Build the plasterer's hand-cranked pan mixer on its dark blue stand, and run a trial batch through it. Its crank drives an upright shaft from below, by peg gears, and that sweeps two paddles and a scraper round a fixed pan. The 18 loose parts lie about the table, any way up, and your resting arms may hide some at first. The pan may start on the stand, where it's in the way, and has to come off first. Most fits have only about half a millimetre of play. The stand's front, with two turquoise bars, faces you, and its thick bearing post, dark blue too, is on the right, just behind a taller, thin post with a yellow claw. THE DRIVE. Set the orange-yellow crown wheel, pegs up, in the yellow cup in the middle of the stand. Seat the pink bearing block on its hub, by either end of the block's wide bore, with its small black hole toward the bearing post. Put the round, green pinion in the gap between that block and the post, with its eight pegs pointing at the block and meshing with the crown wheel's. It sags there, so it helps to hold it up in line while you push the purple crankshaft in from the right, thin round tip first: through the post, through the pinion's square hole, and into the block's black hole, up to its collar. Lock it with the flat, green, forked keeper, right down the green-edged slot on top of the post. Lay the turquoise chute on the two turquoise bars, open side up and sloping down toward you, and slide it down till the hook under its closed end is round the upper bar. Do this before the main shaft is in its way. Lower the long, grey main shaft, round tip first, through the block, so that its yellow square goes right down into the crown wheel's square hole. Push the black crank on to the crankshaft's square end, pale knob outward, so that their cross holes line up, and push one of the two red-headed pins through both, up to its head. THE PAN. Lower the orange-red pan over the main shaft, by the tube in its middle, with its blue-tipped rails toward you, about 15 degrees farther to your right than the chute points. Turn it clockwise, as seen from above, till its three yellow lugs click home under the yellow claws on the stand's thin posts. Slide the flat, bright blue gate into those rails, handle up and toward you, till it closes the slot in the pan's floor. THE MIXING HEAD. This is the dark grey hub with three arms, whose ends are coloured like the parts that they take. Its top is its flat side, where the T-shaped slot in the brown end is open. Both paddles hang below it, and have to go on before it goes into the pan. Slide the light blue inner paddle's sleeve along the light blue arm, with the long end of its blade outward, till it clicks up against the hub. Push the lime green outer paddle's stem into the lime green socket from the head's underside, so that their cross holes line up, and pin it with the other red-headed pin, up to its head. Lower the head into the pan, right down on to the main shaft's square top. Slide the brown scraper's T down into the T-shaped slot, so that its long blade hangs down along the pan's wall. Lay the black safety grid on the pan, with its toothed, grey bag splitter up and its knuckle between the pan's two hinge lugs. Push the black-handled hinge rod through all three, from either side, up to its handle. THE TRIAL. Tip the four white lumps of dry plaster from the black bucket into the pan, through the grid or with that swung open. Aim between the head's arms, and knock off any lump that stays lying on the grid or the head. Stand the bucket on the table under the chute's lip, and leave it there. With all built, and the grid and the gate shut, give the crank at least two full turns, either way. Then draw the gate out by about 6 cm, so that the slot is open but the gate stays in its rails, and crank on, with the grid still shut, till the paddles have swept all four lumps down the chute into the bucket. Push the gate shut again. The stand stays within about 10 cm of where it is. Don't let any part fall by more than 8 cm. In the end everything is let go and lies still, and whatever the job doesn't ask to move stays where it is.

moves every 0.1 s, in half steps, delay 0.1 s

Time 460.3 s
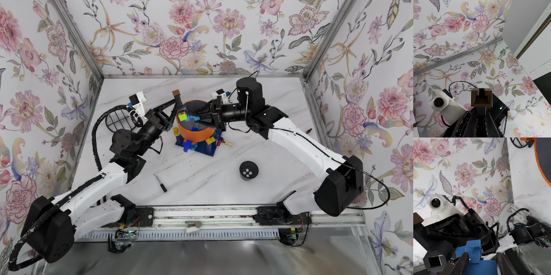C560 R493648357403525505524594477027 L481633363566462565497412452007

R501492496499500496490 L518540502491506509494
R502492498 L518540502491506509494
R502492498 L516540502491506509494
R502494498 L516542502489506510494
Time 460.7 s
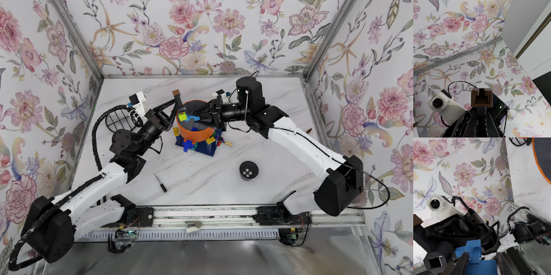C560 R493647356404526505524594475027 L481633363566461565496413451007

R502494498 L517542504489506510494
R502494498 L517542504489504510494
R502494498 L517542504489504510494
R500494500 L517542504489504510494
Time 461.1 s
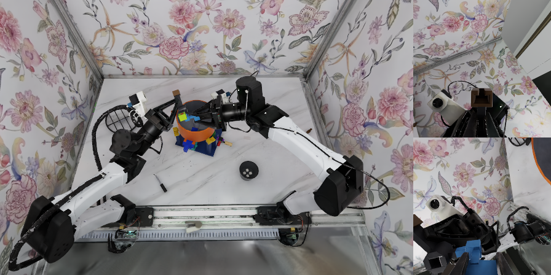C560 R493647356404527505525594475027 L481633363566461564496413451007

R500494500 L517542504489504510494
R500496500 L517542504489504510494
R500496500 L517542504489504510494
R500496500 L517542504489504510494
